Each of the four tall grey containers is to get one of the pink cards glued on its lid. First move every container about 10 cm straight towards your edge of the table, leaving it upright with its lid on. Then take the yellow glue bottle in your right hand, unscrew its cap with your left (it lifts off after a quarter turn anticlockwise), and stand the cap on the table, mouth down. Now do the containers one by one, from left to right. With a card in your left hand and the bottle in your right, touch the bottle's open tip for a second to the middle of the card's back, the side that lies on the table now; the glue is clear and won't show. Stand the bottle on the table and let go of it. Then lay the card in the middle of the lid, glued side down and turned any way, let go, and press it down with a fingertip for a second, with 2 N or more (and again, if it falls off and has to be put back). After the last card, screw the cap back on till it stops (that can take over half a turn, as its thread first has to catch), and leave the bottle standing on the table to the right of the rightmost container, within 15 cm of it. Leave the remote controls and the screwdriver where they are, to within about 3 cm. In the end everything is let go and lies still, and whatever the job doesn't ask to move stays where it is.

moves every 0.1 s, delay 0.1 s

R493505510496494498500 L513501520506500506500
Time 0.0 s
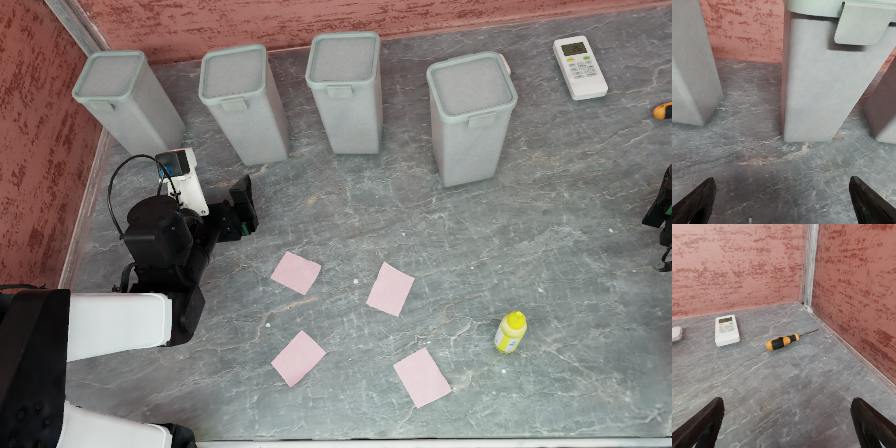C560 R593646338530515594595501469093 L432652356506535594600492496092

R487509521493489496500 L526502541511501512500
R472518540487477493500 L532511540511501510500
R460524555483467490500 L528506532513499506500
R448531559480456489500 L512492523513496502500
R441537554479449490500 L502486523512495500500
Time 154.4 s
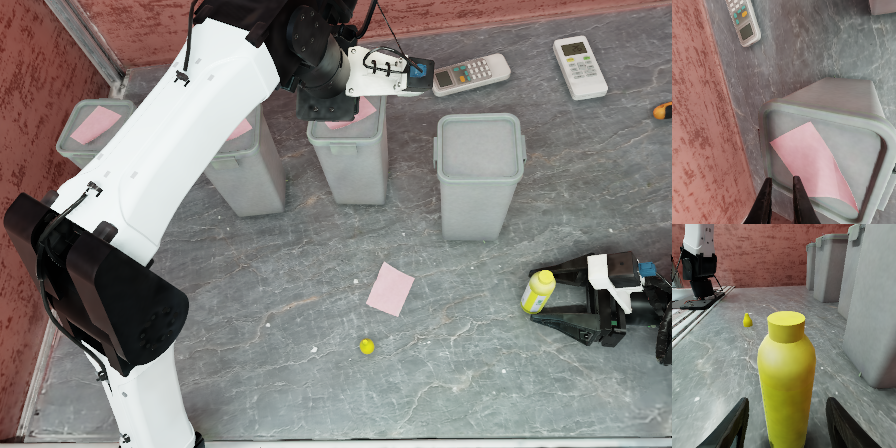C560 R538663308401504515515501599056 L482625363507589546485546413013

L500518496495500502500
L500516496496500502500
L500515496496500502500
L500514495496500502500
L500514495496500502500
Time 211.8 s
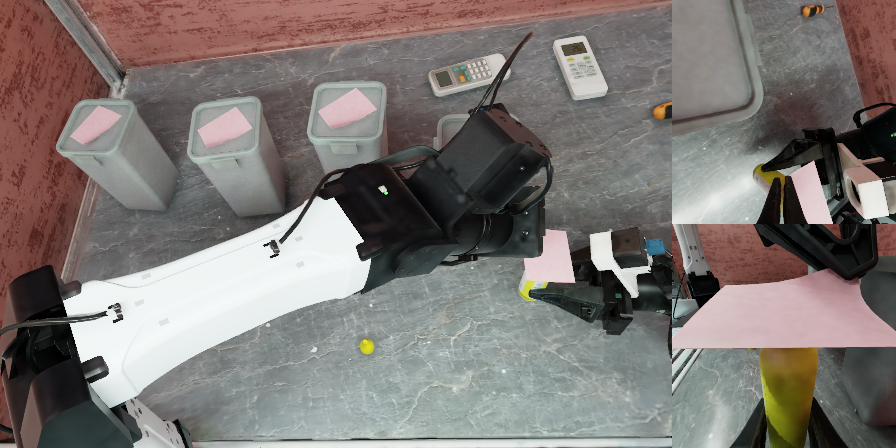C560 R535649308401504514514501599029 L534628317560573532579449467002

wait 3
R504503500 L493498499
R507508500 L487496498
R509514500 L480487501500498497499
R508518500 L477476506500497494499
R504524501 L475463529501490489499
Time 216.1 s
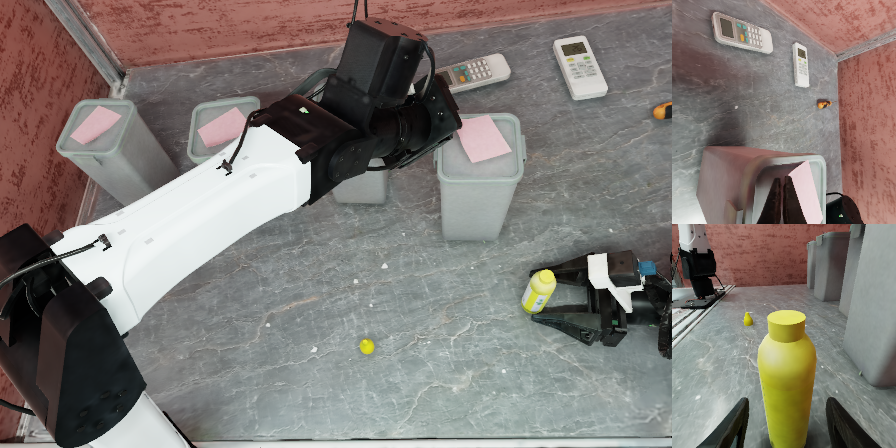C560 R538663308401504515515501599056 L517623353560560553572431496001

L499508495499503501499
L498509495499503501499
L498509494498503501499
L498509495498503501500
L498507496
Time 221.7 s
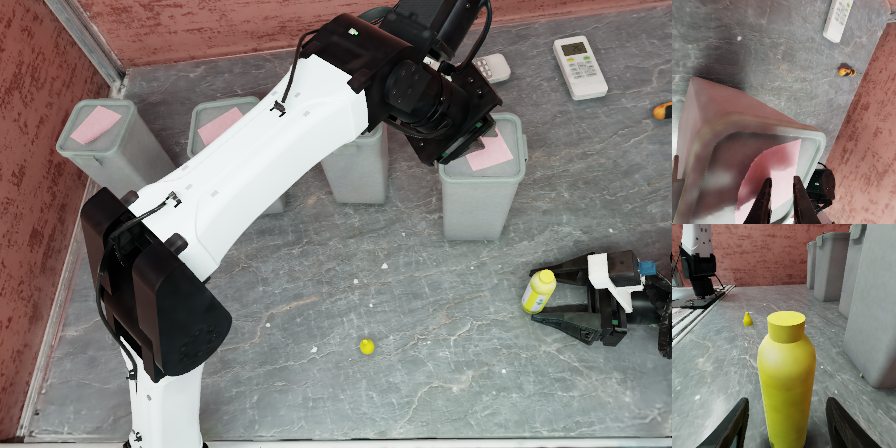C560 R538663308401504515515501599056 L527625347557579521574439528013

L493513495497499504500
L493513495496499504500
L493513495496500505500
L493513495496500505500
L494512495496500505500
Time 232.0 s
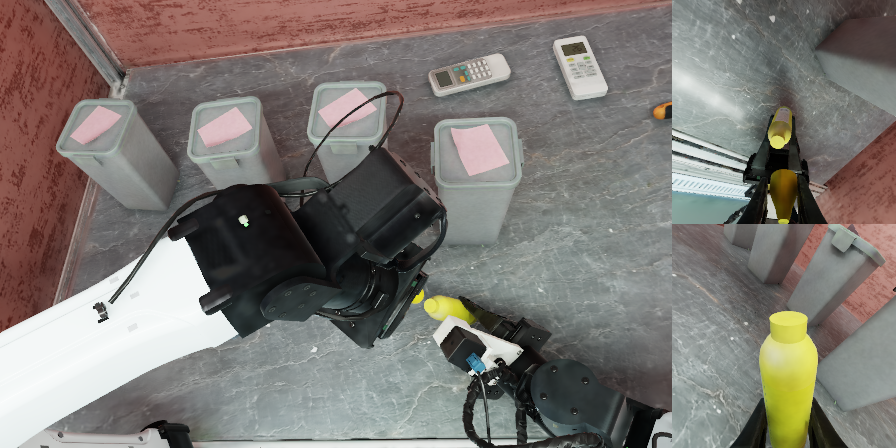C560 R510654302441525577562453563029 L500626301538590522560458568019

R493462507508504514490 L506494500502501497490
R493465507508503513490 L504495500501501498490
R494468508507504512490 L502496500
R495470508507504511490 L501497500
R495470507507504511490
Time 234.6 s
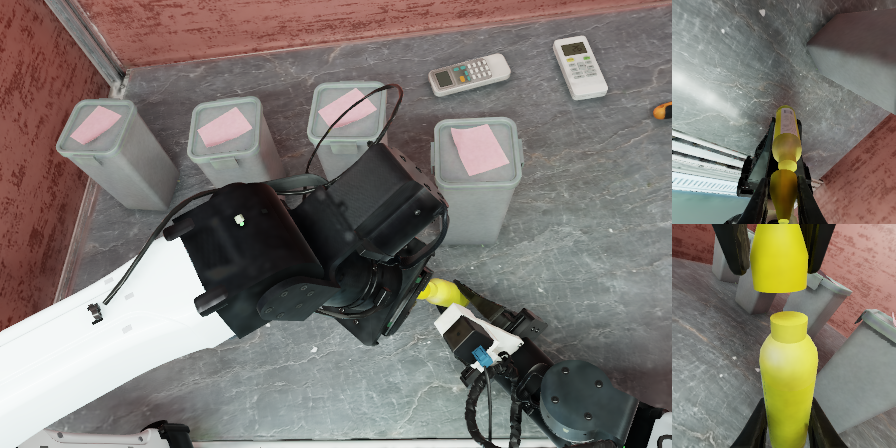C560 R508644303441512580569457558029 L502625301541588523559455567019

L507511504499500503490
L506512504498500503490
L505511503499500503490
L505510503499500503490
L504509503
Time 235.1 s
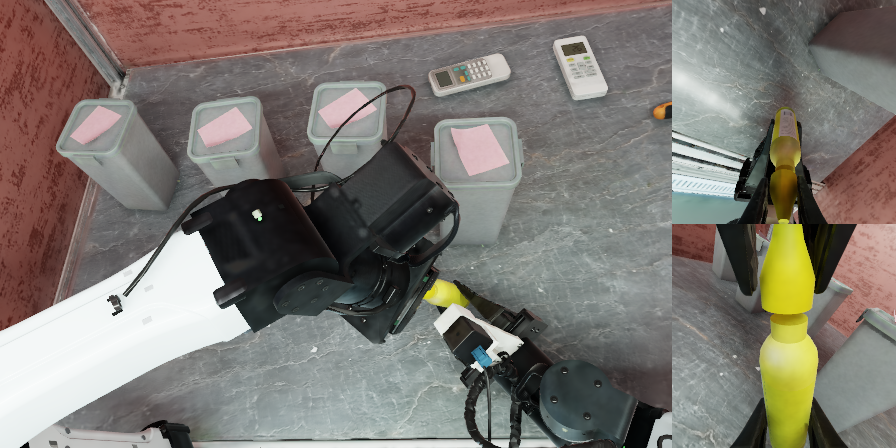C560 R508644303441512580569457558029 L503627301539589522560457568019

L504508503
L503507503
L503507503
L503507503
L503507503
L502506502
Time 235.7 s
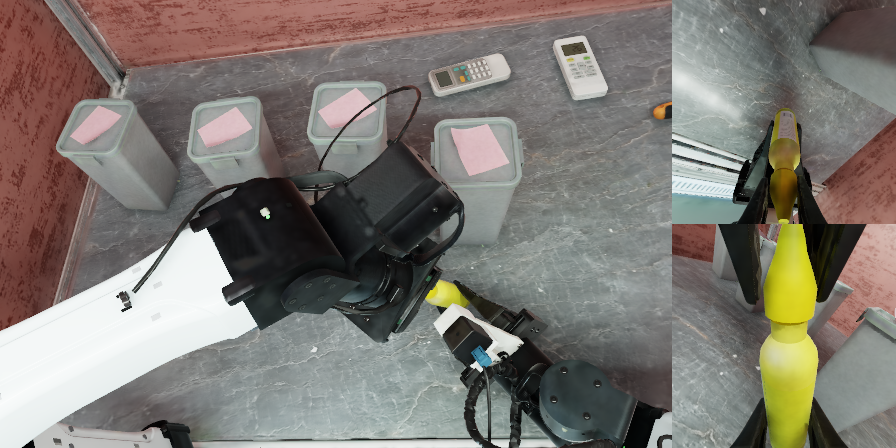C560 R508645303441513580569457558029 L503628302538590521560458568019

L501503501
hold
hold
L501504501502504501490
L503508502504508502490
L503510502508518505490
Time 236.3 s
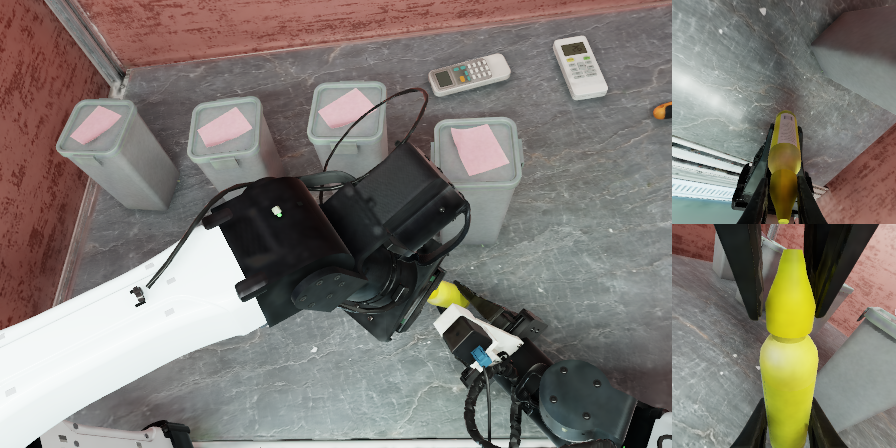C560 R509645303441513580569457558029 L504629302538590521562458566019

L504511502512527507490
L503511502515536510490
R499499499 L502510501517543511490
R498498499 L502509500519547512490
R499498499 L502508500520549512490
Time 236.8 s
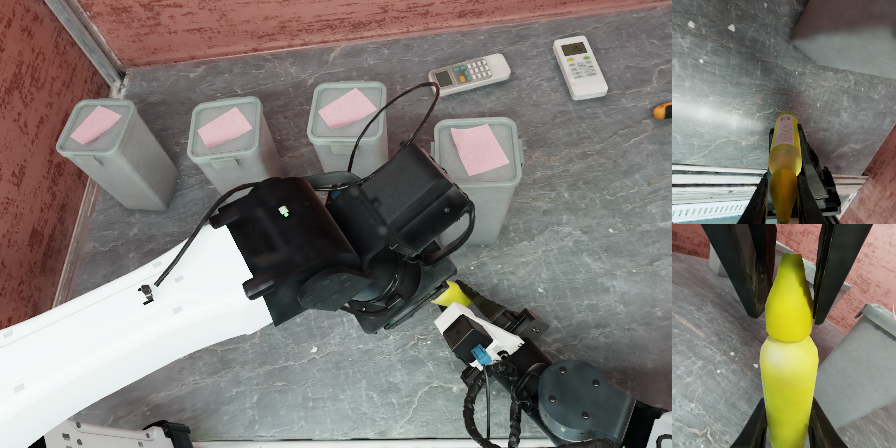C560 R509645304442513581570457557029 L505629302538590521586458529019

R499498500 L502507500520550512490
R499498500 L502507500520551513490
L501506500521553513490
L501505500522554513490
R499498500 L500501499523558514490
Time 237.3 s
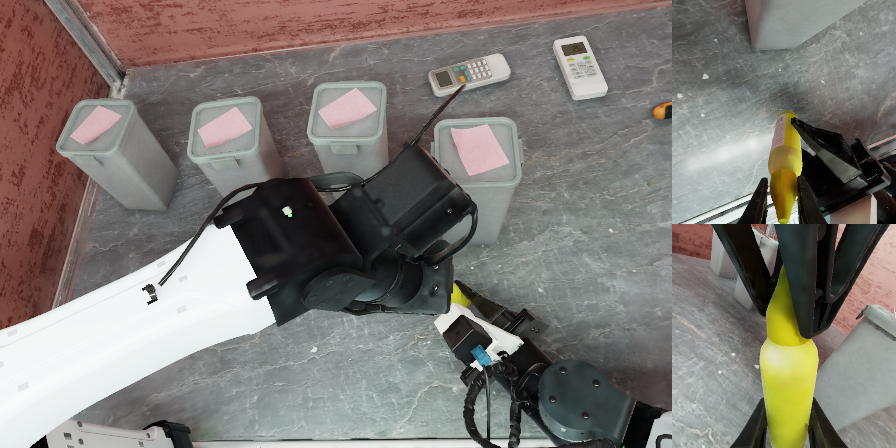C560 R509645304442513580569457558029 L506630300537591519589471465019

R500498500 L499498498524561515490
L498495498526565516490
L497493497528568517490
L496494497527565516490
R500502499 L496496497525561516490
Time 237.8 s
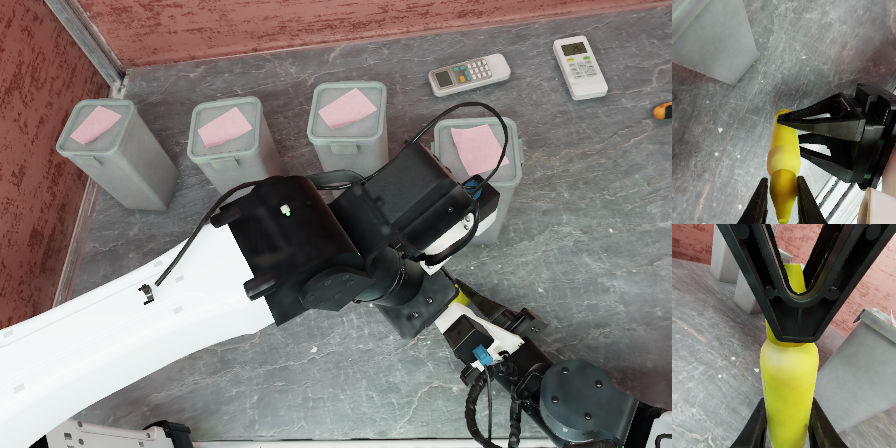C560 R509644304441511580570458557029 L505629298536591518544500410019

R500503499 L496498497519545512490
R500504499 L495498497513531509490
R501505499 L495499497508519506490
R501504499 L495499497505512504490
R500504499 L495499497504509504490
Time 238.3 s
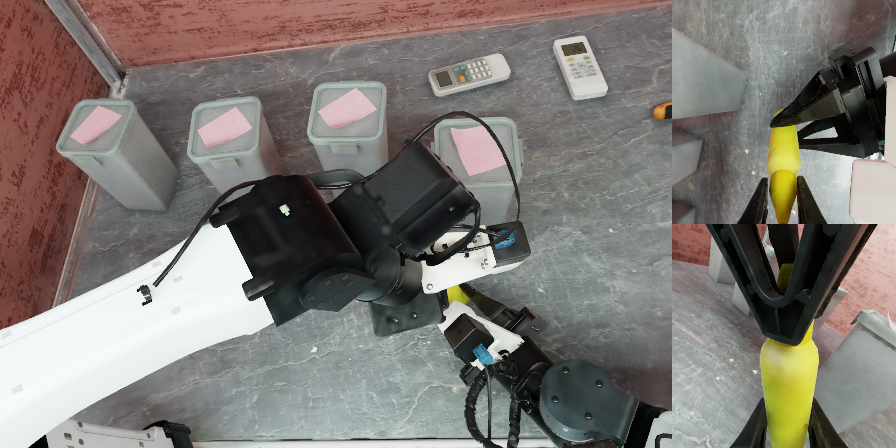C560 R509643304442511581571458557029 L505629298536592519512515402018

R501505499 L495499497503508503490
R500504499 L495499497503506503490
R500504499 L495499497502505503490
R500504499 L495499498502503502490
R500504499 L495499498
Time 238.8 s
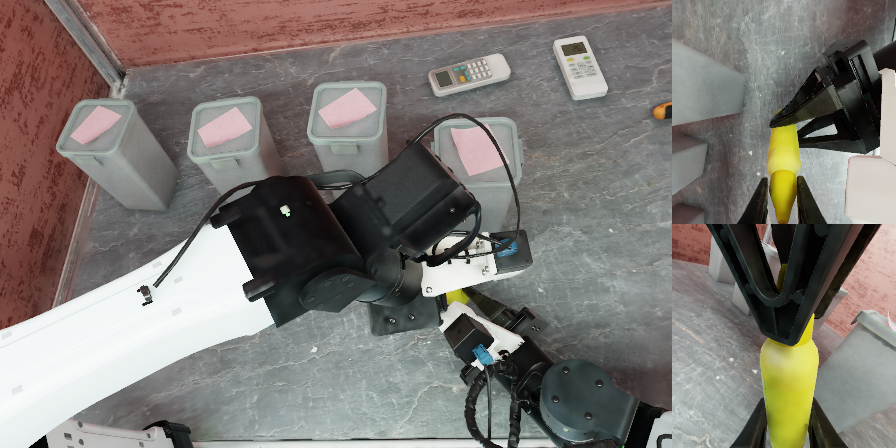C560 R509643304442511581570457557029 L505629298535592519507518402018

R500504499 L495499498
R501505499 L496500498
R502506499 L497501498
R502506499 L497501498
R502506499 L497501499
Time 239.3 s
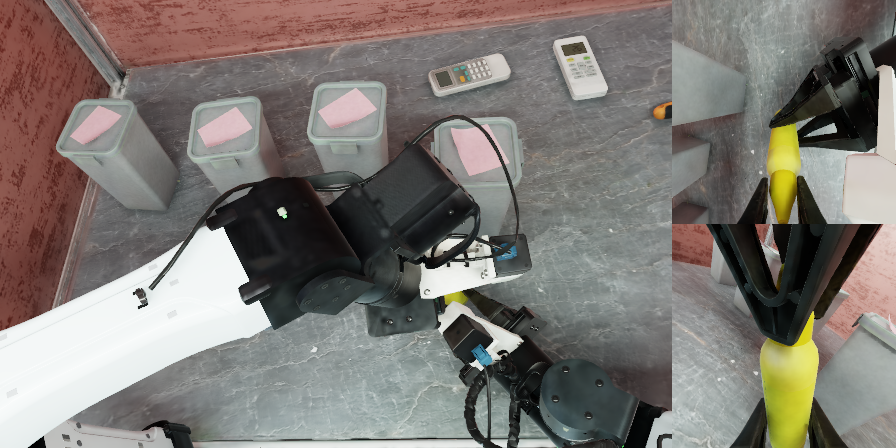C560 R508643304441511580570457557029 L504629298535592519505519402018

R503506500 L498501499
R503506500 L498501499
R503506500 L498501499
R503506500 L498501499
R503506500 L498501499
R503505500
R503505500
R503505500
R503505500 L499501500499500500514
R502505500 L500500501499500500508
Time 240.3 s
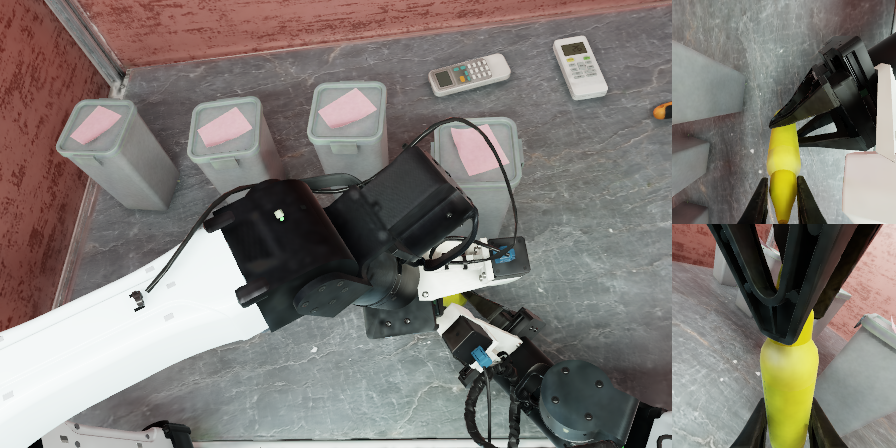C560 R508644303440511579569457559029 L503629297534592519503519402021

R502503501 L501500502499498499505
R496485504504502505490 L508499505499495496500
R494475506506501508490 L511500506499495496500
R494475506506501508490 L511500505499495496500
R494476505506501508490 L510500505500496496500
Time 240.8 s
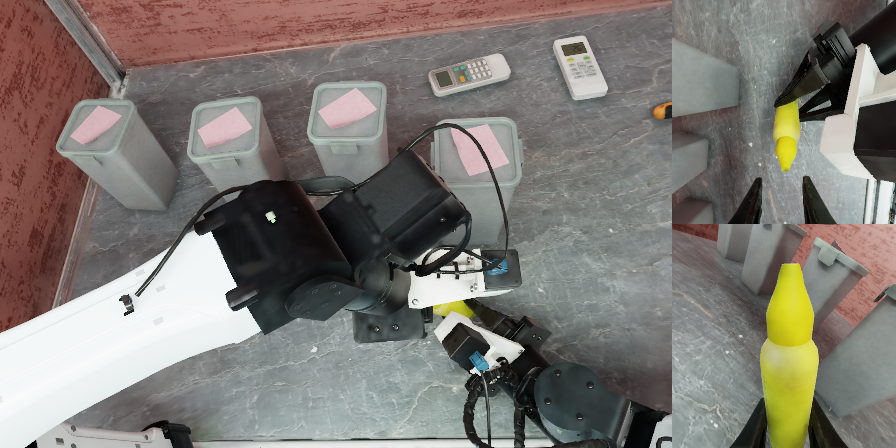C560 R510650302442520579566455560029 L501629296532593518501519402026

R495479504505501507490 L509500505500497497500
R497485502504501505490 L506501503
R499491501503500503490 L501494501
R500495500 L497487498
L491475495
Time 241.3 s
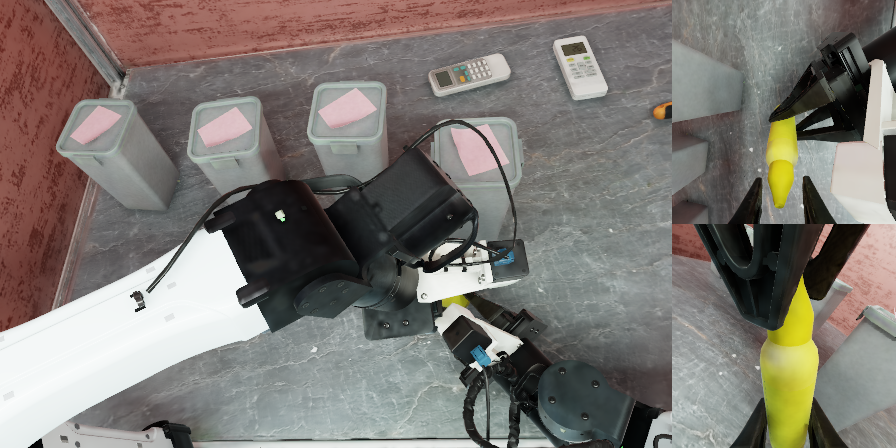C560 R508644304441511580570458557029 L503629297534592519505519402026

R500502499 L485466493500499500500
R505503504499495497490 L462467497497487497534
R511503509498491496490 L441472501494475494534
R522506513497485495490 L422479502492463490518
R527514510495479492490 L416489497489458489500
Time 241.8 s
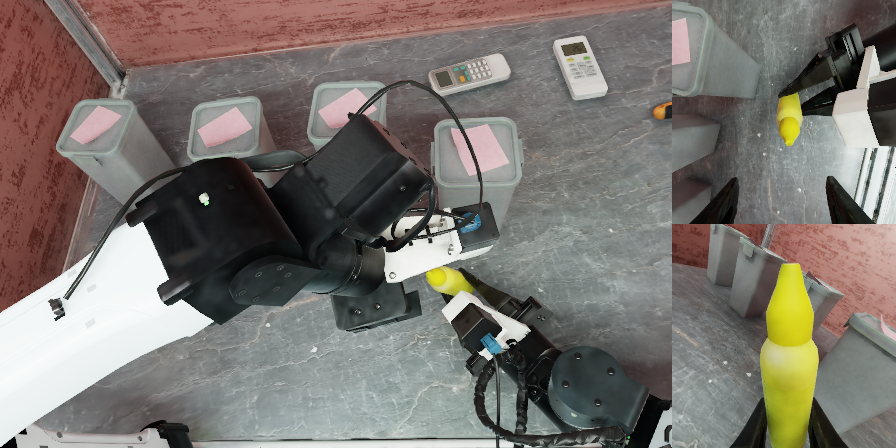C560 R513640309440508580570458557029 L491616300537589526527516405060

R531526502492473488490 L423500490488458488500
R529532493490469488490 L430505487487458487500
R528534488487466491490 L455507487490472491500
R527536485484464495490 L477507489492485496500
R527529495481464503490 L494507492494495499500
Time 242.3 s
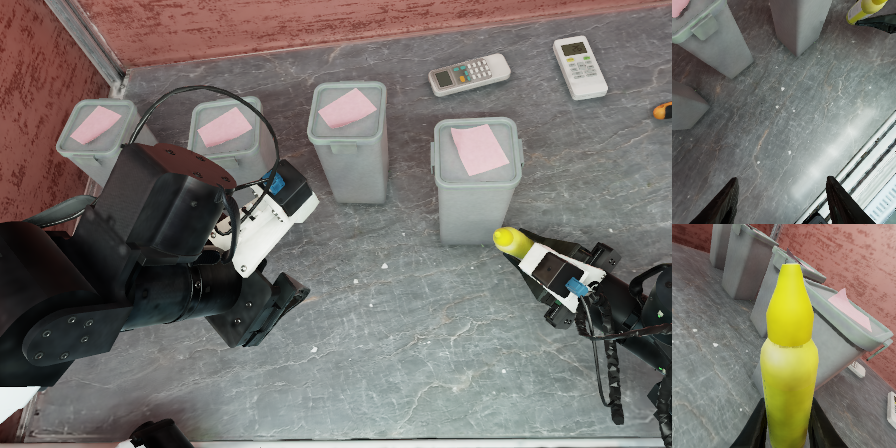C560 R534645318429518568555455570029 L468614299537585536568501427060

R526520505480465511490 L498509493495499501500
R522516515479467517490 L497507493496500501500
R517514519477470522490 L497507493497501501500
R510518523475473524490 L497505494497501501500
R507522526473476525490 L498503496
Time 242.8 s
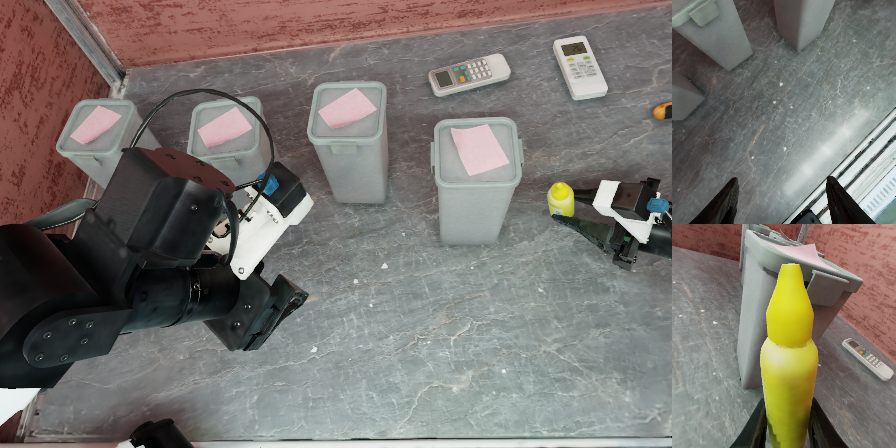C560 R548648336411515543538472588029 L468616298536587533570499428060

R503527516476480521490 L499500498
R501531506478484518490
R498529491483489513490
R497527486487492510490
R498518485490494507490
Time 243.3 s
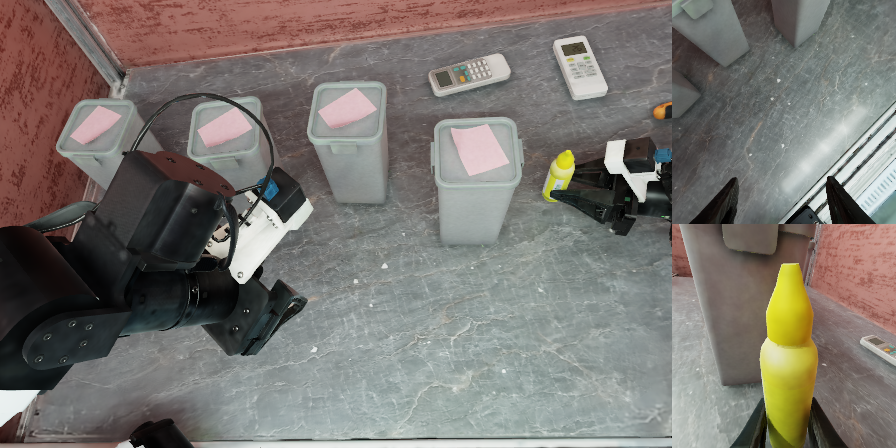C560 R550657345405507530529488595029 L468616297536587532569498428060

R498512486491494506490
R498510485489495505490
R499511486488496505490
R499512486488496505490
R499511487488496505490
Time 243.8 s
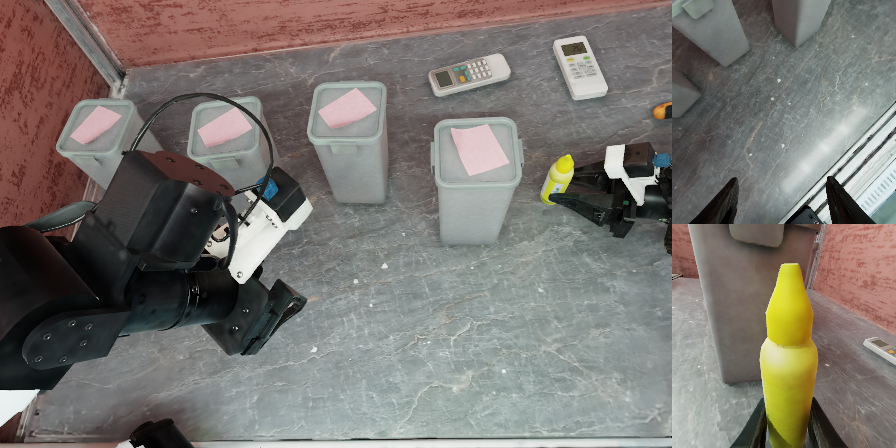C560 R549657345404505528527486595029 L468616297536587532569498428060

R499511488488497505490
R499511490489498504490
R499509492491499503490
R499505495495499501490
R500502498
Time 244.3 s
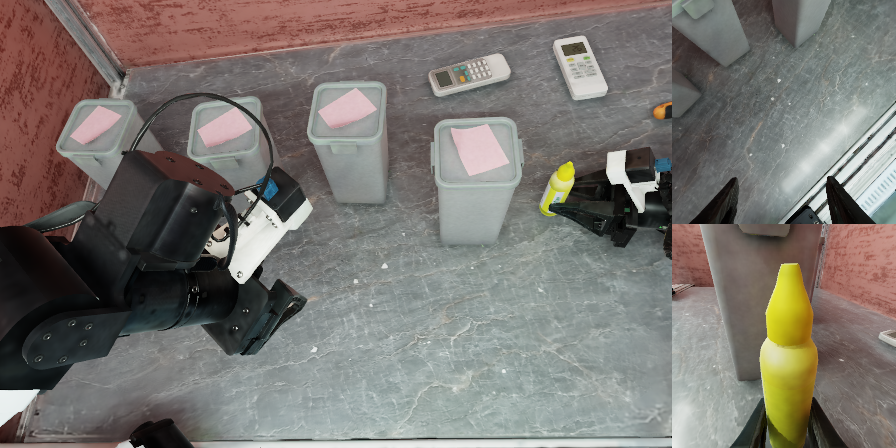C560 R549660342403504524524496597029 L468616297536587532569498428060

hold
R500498502
R501496503503500499490
R501495503504500499490
R501495503503500499490
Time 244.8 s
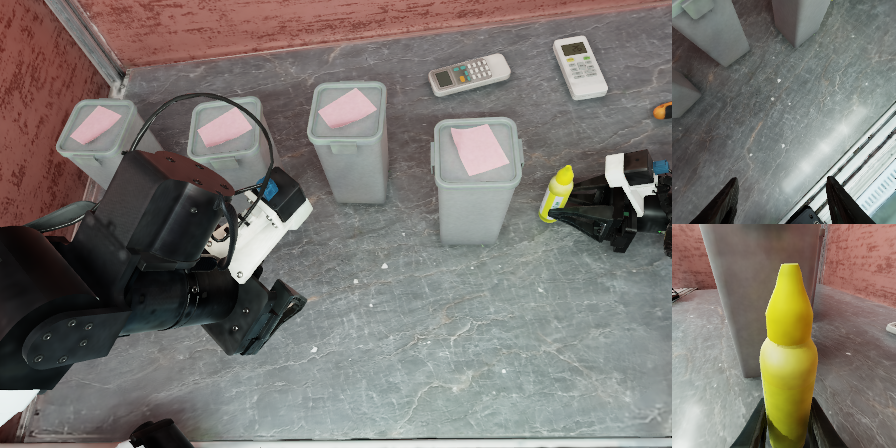C560 R549661341403504524524500597029 L468616297536587532569498428060

R500495503503500500490
R500495502
R500496502
R500498500
hold
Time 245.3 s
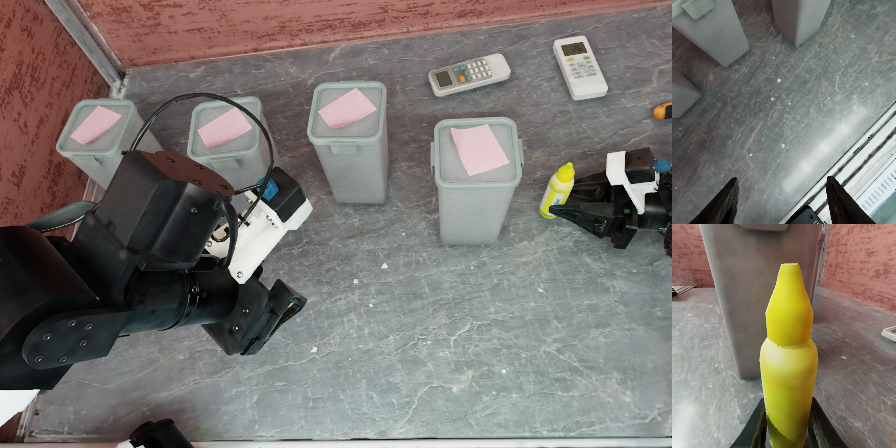C560 R549660342403504524524496597029 L468616297536587532569498428060

hold
hold
R500502498
R500502498
R500502498
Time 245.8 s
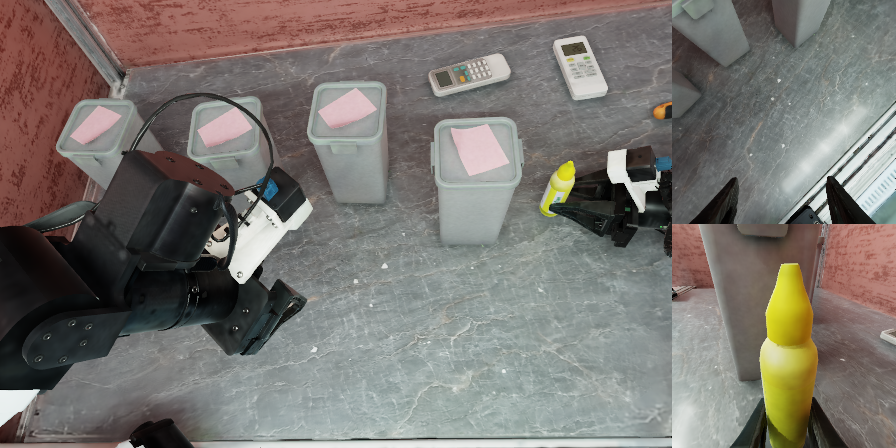C560 R549659342403503524524496597029 L468616297536587532569498428060

R500502499
R500502499
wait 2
R500505500
R500508500498500500490
R500511500497500500490
R500514500496500500490
R500514500496500500490
R500512502497500500490
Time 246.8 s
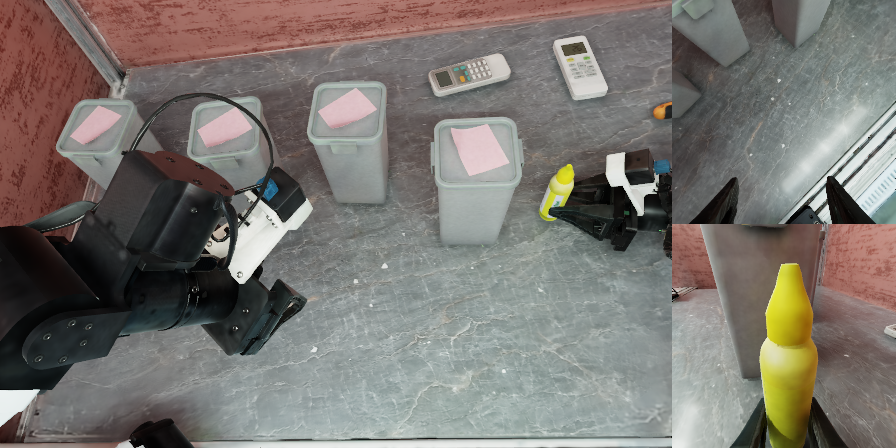C560 R549662341403504524524500597029 L468616297536587532569498428060

R500509503
R500506504
R500505504
R500504504
R500504504500501500540
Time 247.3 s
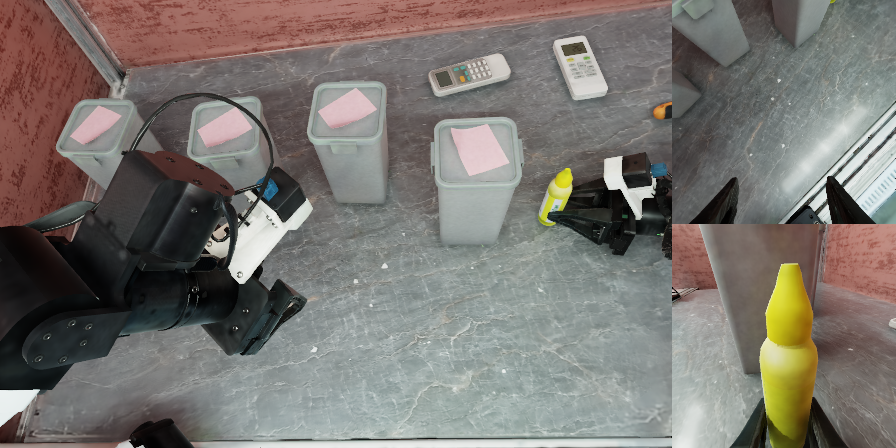C560 R549663341403504524524502597029 L468616297536587532569498428060

R500504504500501500540
R500503503501501500535
R500502502500500500510
R500500502500500500505
hold
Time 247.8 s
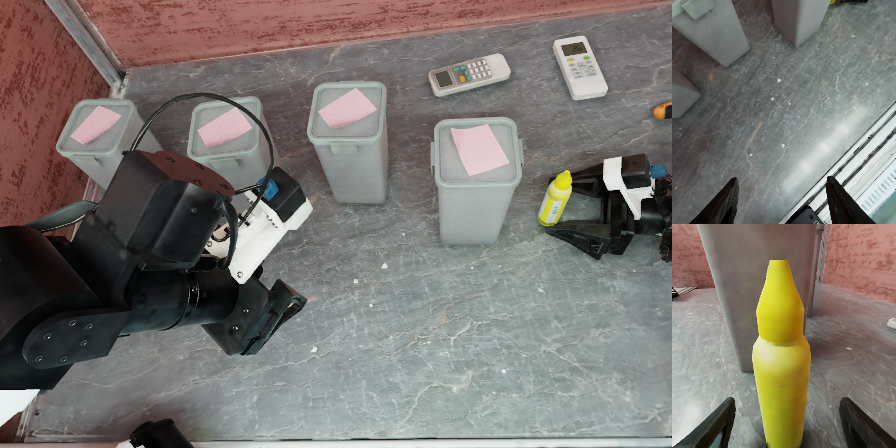C560 R549663342403504524524500597076 L468616297536587532569498428060

hold
R500502499
R500502499
R500502499
hold
hold
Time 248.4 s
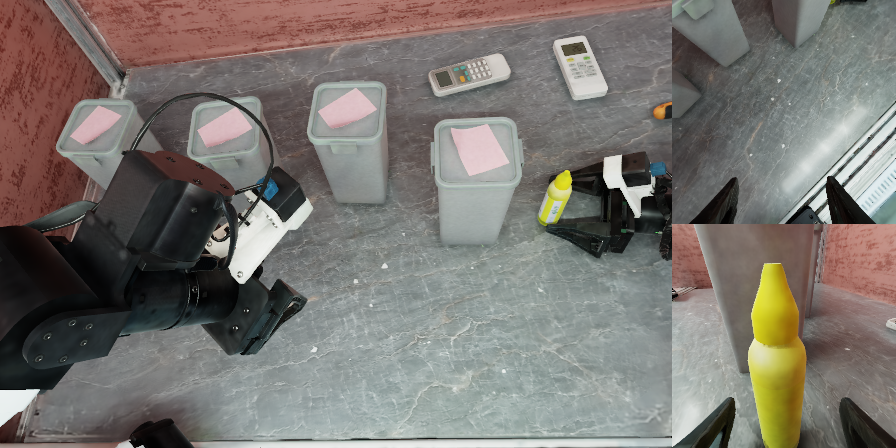C560 R549663342403504524524501597076 L468616297536587532569498428060

hold
R506498498501502499500
R513495497501504499500
R523490495502508499500
R530483493504510499500
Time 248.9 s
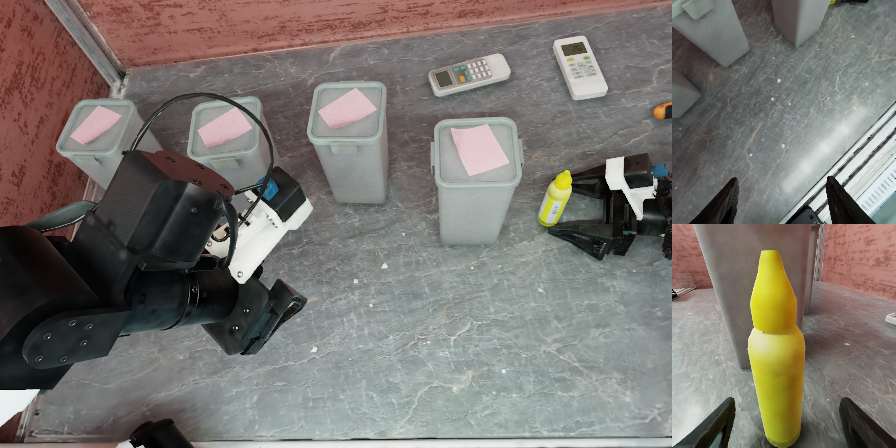C560 R552664341404504527527502596076 L468616297536587532569498428060

R535475491505512498500
R537467493507513497500
R532467494507511497500
R525472494506510497500
R513484495504506498500
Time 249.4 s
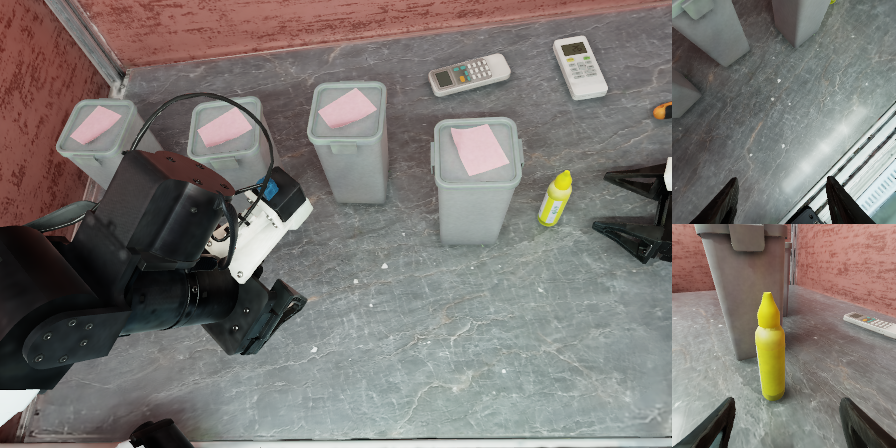C560 R566656338409504542542498591076 L468616297536587532569498428060

R505490496502503499500
R502491500503501499500
R501491501503501498500
R501491501503501498500
R501492501503501498500
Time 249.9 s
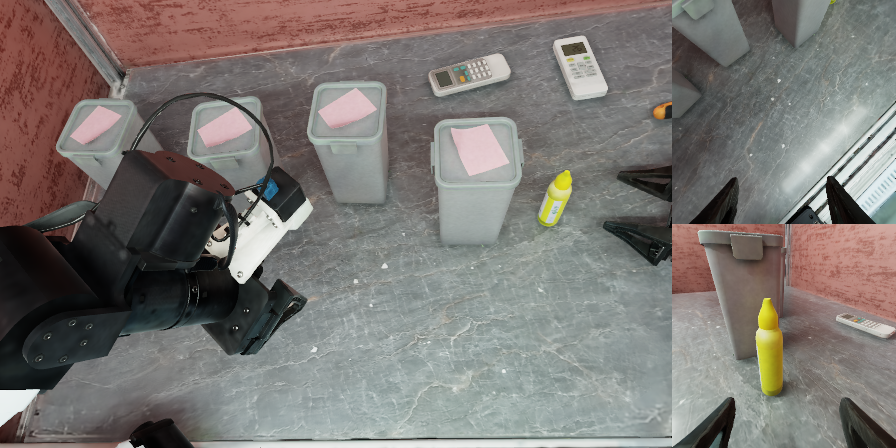C560 R567656337410504544544499590076 L468616297536587532569498428060

R501492501503501499500
R501496500
hold
hold
hold
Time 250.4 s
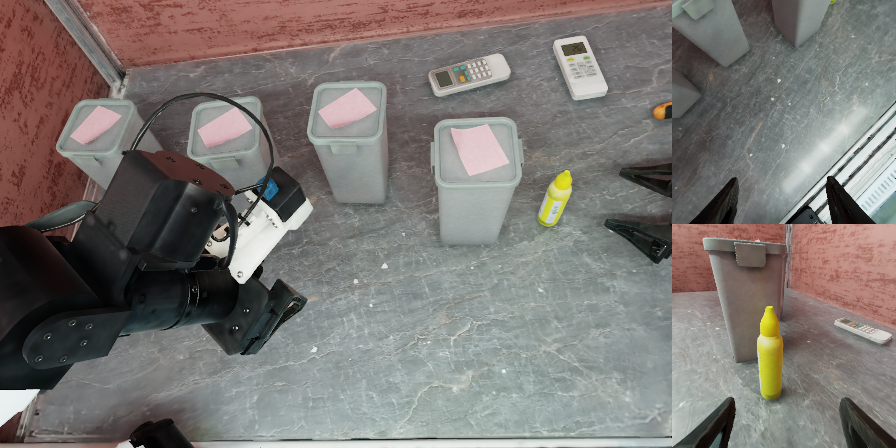C560 R567654337410503544544495590076 L468616297536587532569498428060

hold
hold
hold
hold
hold
